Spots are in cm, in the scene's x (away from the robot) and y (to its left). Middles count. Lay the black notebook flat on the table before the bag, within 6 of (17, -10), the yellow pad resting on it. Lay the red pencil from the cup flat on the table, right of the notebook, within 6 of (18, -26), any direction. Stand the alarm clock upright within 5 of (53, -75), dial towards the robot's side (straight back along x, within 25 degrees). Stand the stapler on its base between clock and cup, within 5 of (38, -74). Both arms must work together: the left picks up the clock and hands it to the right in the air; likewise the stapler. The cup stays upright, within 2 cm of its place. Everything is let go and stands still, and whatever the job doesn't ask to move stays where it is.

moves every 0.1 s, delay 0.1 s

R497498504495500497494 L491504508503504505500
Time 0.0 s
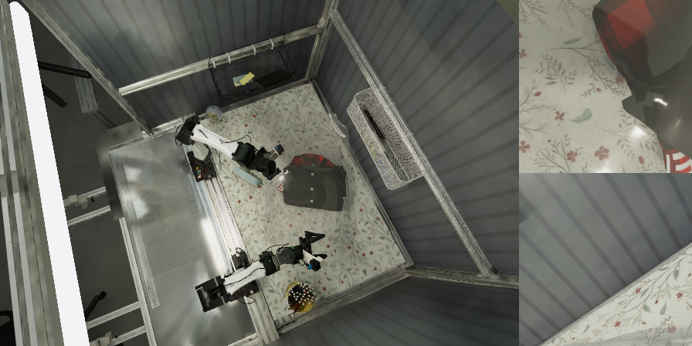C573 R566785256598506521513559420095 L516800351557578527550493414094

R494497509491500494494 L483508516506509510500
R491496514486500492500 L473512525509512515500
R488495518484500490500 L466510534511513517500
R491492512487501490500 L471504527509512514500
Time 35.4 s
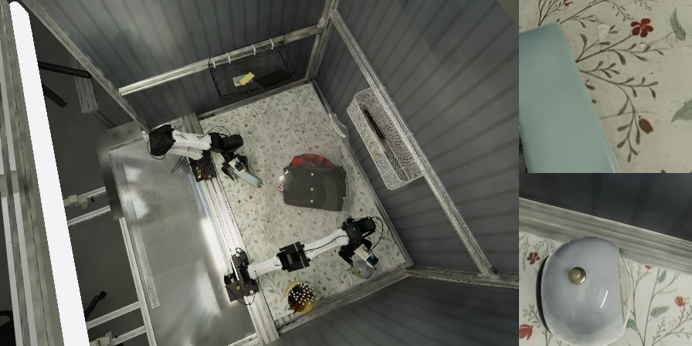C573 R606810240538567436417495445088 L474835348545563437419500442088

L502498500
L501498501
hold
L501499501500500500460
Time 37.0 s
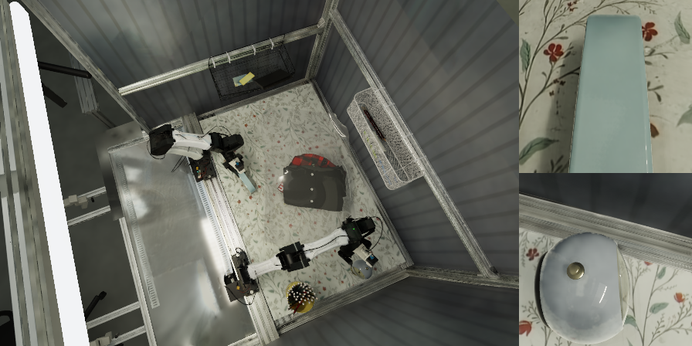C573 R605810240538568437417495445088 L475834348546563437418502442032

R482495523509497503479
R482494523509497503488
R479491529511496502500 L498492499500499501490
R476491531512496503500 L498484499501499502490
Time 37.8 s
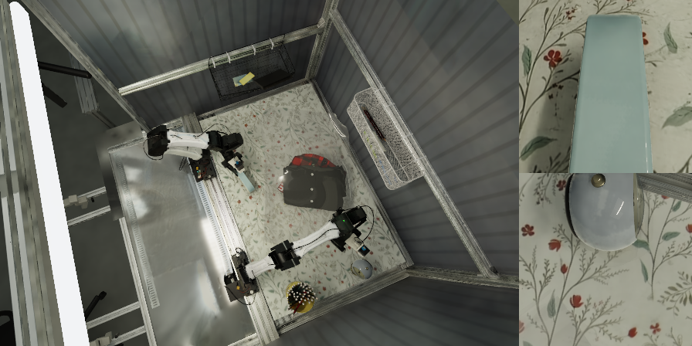C573 R593802258541580456422505437067 L474826348545565439419501441032

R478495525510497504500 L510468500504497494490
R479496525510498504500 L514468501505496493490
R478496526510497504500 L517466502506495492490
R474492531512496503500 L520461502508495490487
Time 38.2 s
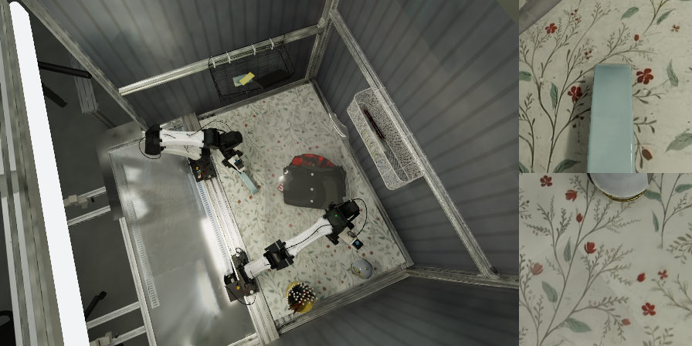C573 R587800265541584465424509435067 L477816346549564441419507441006

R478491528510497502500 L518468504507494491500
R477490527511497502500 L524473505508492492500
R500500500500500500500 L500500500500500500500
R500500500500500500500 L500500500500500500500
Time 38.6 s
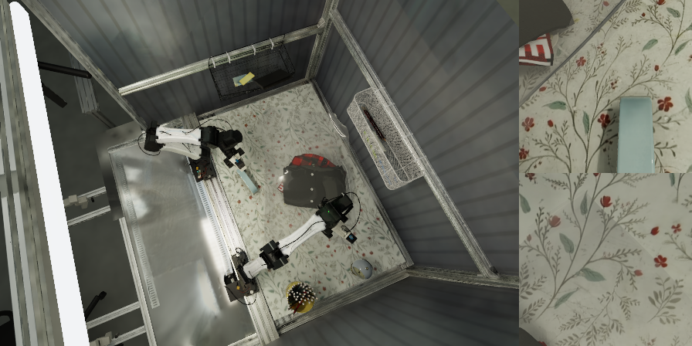C573 R580796274541588476427516433067 L482805345555562444421517442000

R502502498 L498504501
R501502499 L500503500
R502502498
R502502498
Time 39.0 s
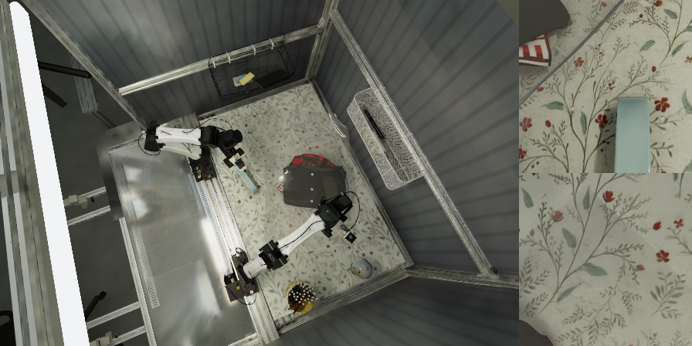C573 R580796274541588476427516433067 L481806345554563444421515441000

R502502498 L497511503499502499540
R502502498 L493521506498505499540
R502502498 L489534511497505500540
R502502499 L488538512497506500528
R501502499 L489533509498506499520
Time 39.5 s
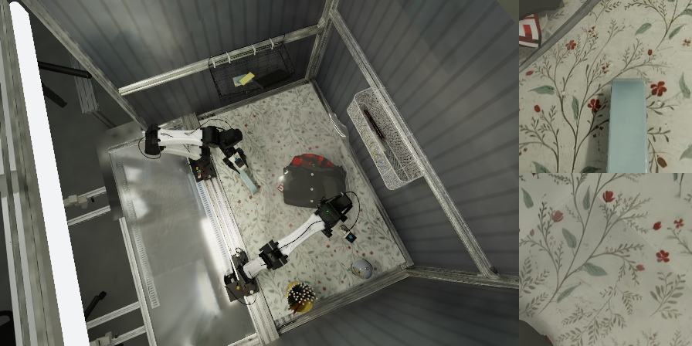C573 R580796274541588476427516433067 L478815349551563442420510441060

R501502499 L492532510498505500507
R501502499 L494531511498504499500
R501502499 L495528511498503499500
R501502500 L500524505499502498500
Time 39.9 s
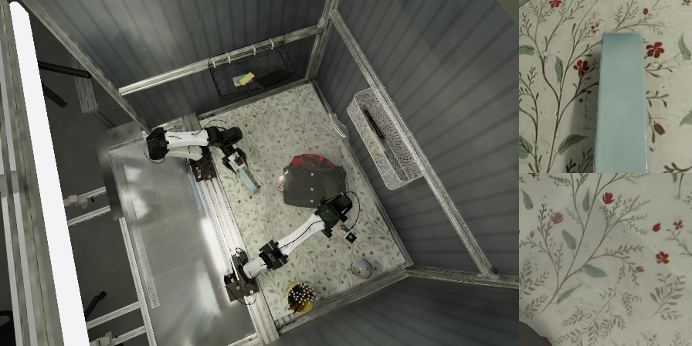C573 R580796274542587475427516433067 L475825353548564439419504441066

R501502500 L505519500499501497500
R501502500 L507514498500500497500
R501502500 L509511496500499497500
R501502501 L509508493
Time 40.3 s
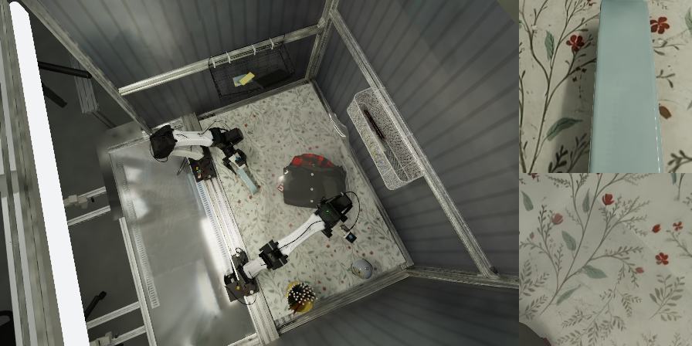C573 R580796274542587475427516433067 L475831353546564438419502441066

R501502501 L508509494
R500502500 L506509496
R500502500 L505510497501498500500
R501502501 L503511497501499501500
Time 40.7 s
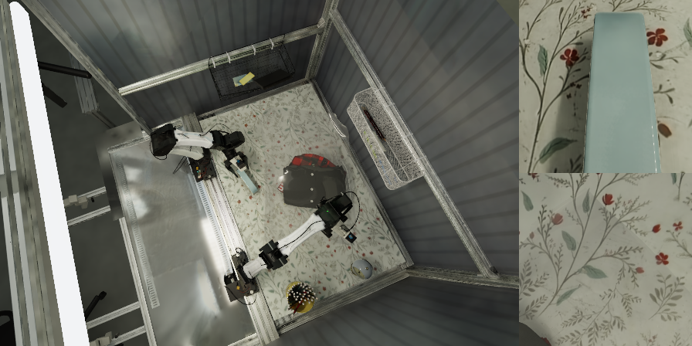C573 R580796274542587475427516433067 L477832350547562437418502442066

R500502501 L502511497
R500502500 L502511498
L502508500
L502507502
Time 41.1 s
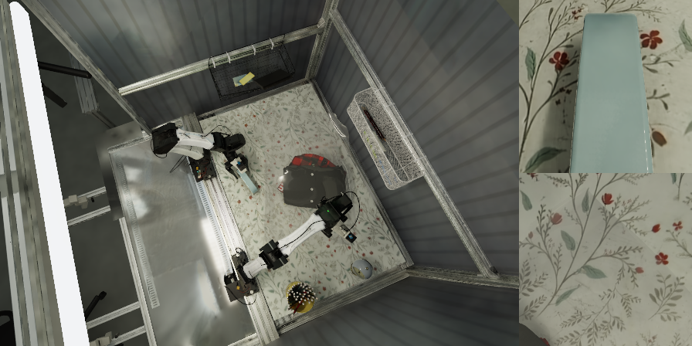C573 R581796274542587475427515433067 L477834348545562436418501443066

L502506503
L501506503
L500506503
L500506502
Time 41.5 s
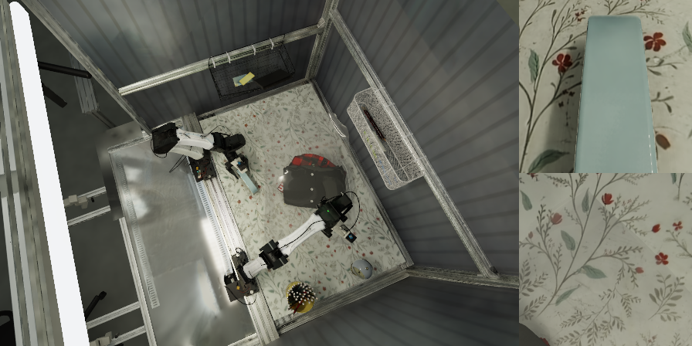C573 R581796274542587475427515433067 L477834348546562436418501442066

L500505502
L500504501
L501502501
hold
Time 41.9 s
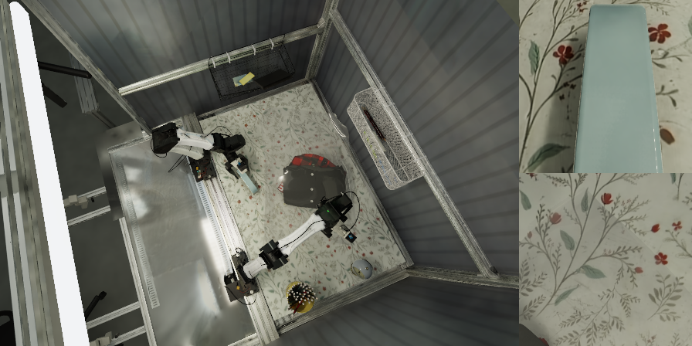C573 R580796274541587475427515433067 L477836349547563438419502442066

hold
hold
hold
hold
L499499500500501501460
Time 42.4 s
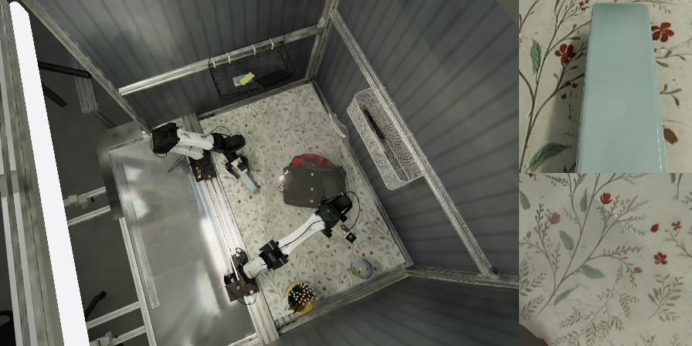C573 R580796274541587475427515433067 L478836349547563438419502441066

L499499500500501501460
L499499500500501500460
L500499500500501500468
L500499500500501500468
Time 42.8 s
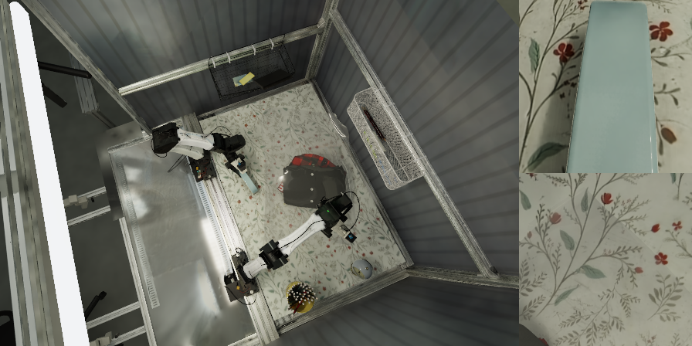C573 R580796274541587475427515433067 L477836349546563438419502442032

L500499500500501500468
hold
hold
hold
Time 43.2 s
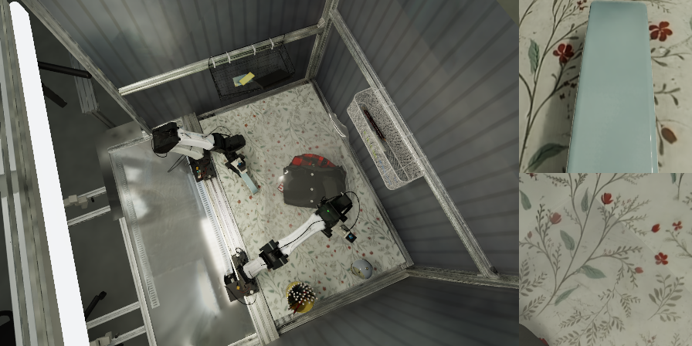C573 R580796274541587475427515433067 L477836349546563438418502442032

hold
L498487497499500502490
L496475494499501503490
L500462491500502499490
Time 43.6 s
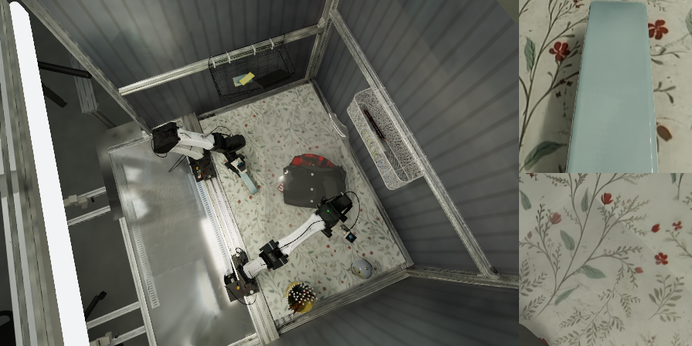C573 R580796274541587475427515433067 L476835349544564438418500443032

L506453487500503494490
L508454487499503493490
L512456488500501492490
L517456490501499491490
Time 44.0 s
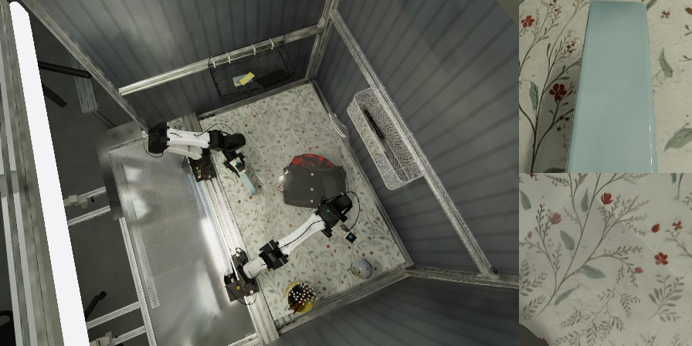C573 R580796274541587475427515433067 L477822344543564436415505448032

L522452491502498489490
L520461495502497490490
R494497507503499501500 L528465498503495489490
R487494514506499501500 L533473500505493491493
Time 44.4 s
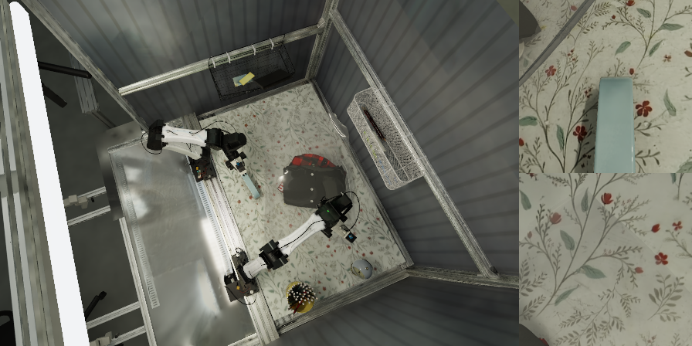C573 R580796274541587475427515433067 L481811341547561436414513450003

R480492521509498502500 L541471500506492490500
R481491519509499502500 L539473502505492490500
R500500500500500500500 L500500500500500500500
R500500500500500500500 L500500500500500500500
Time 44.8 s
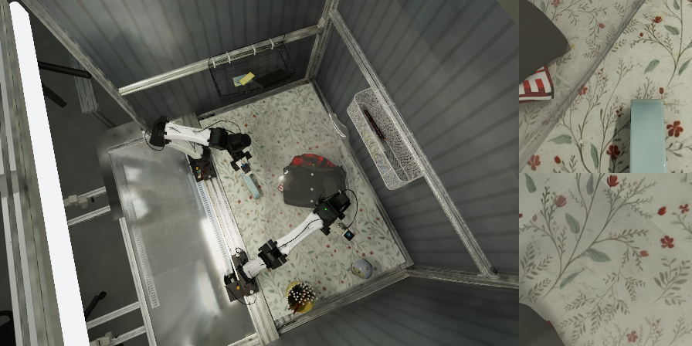C573 R578796277541589479428517432067 L489805340550563440416519449000

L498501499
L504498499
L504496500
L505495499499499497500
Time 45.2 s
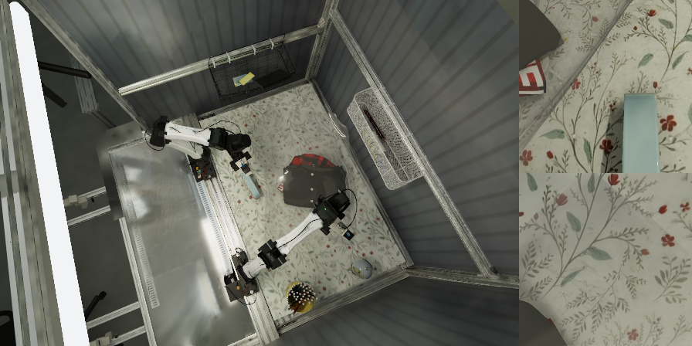C573 R578796277541589479428517432067 L487807340548564440415516450000

L505494499499499497500
L505503498492502493540
L505512498485505489540
L501526500482506490540
L498531502481506491523
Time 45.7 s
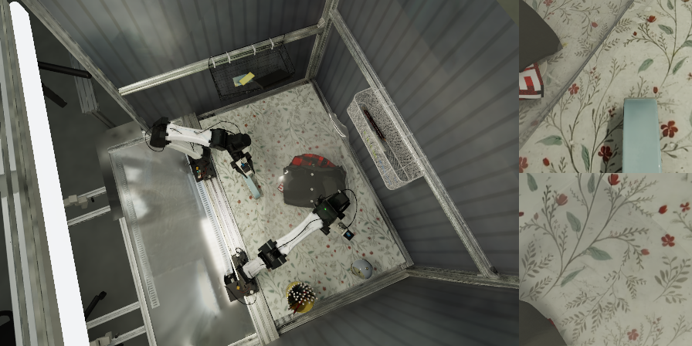C573 R578796277541589479428517432067 L487813341549558434415513449046

L499528501482506490515
L501516500486505490500
L502516499489504491500
L503514499491503492500
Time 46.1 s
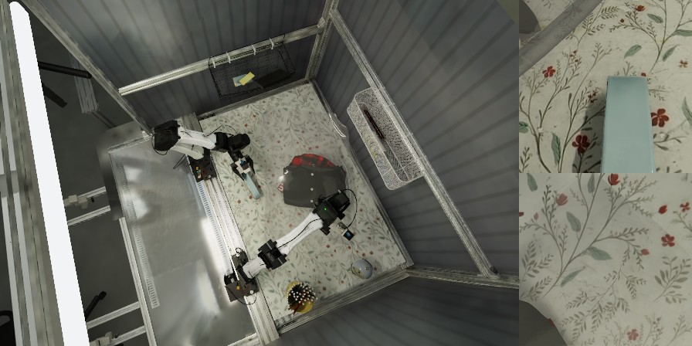C573 R578796277541589479428517432067 L485823342548548426415506448061

L501520501492501495500
L501517498494500497500
L504511496496499497500
L505504496498499496500
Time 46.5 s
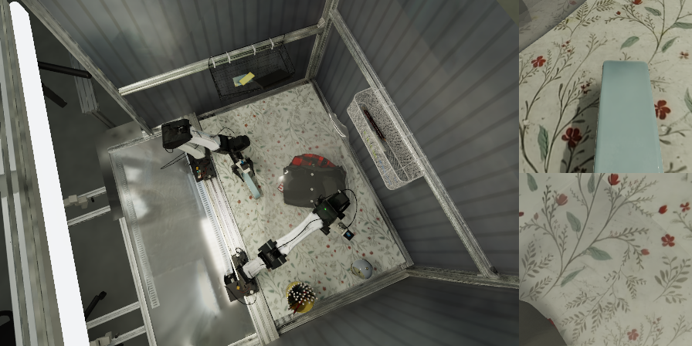C573 R578796277541589479428517432067 L486831342548543423415503448061

L505504494498499497500
L505506493
L504508493
L502508495
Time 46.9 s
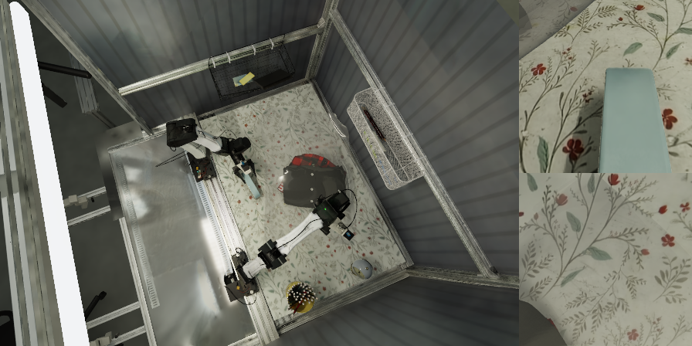C573 R578796277541589479428517432067 L487833340547541422414503449061

L501507497500498500500
L500508497
L499510496500499502500
L498510496
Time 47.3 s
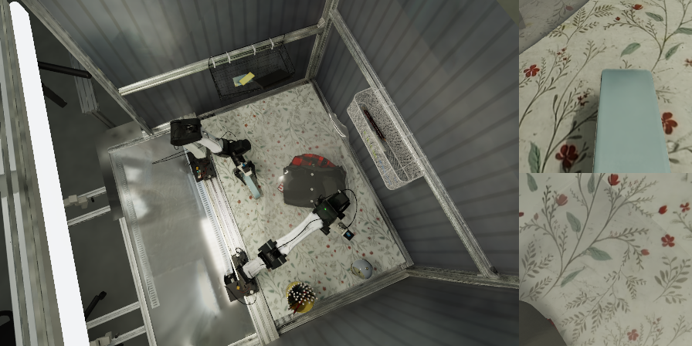C573 R578796277541589479428517432067 L487834339547540422414502449061

L499507498
L499505500
L499504501
L498504501
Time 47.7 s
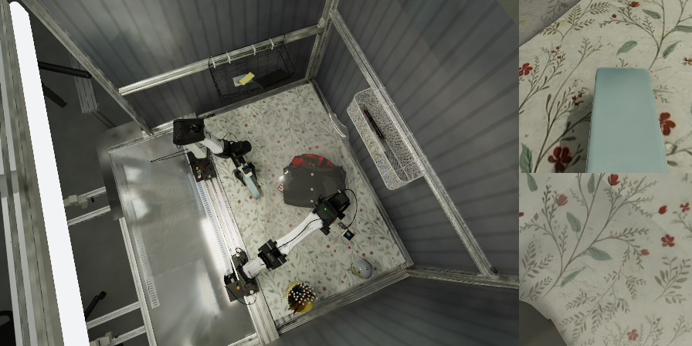C573 R578796277541589479428517432067 L487835338547540421414502450061

L497505501
L497505501
L498504500
hold
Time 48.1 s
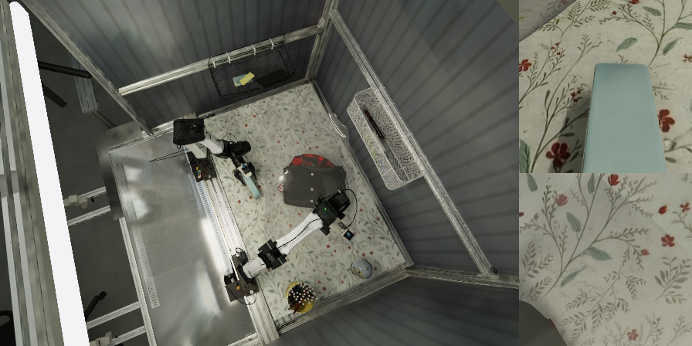C573 R578796277541589479428517432067 L487836338547541422414501449061

hold
hold
hold
hold
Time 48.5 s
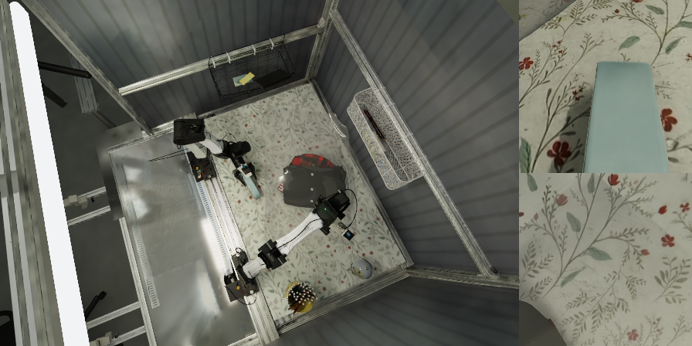C573 R578796277541589479428517432067 L487836338548541422415502448061

hold
L499500500500500500460
L500500500500500500460
L500500500500500500460
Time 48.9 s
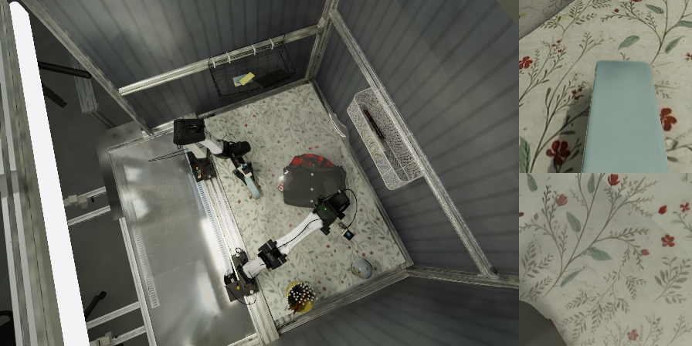C573 R578796277541589479428517432067 L487836338548541422414502448037

L500500500500500500468
L500500500500500500468
L500500500500500500468
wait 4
L500497500500500502490
L499494500
L501489499
